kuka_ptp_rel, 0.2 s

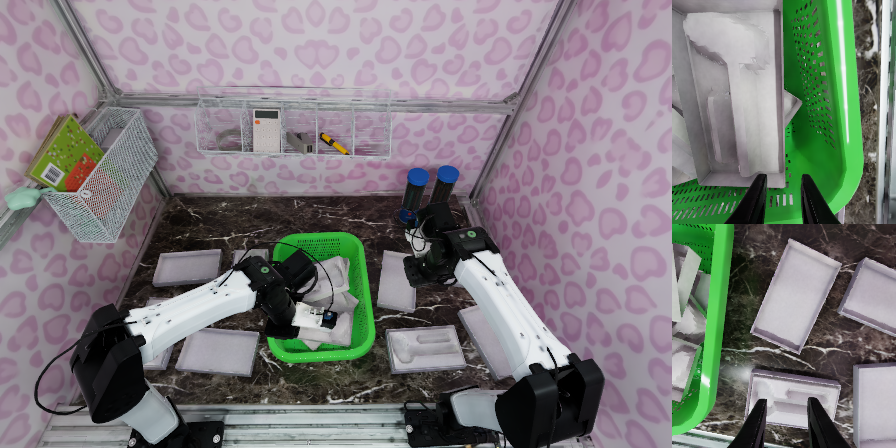R joints 9 76 73 -67 -1 0, 282 -250 207, 32 6 -95, 18 -98 0, 28. L joints -49 96 75 -62 7 53, 199 43 125, -1 -18 -98, -98 21 -3, 25. Camera -109 -32 876, 64 -4 -77, -5 -100 1

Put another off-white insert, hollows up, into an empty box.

R: GRIP(28.6)
L: PTP_REL {A1 -0.04, A2 -0.08, A3 -0.67, A4 0.73, A5 0.12, A6 -0.02}
L: GRIP(25.2)
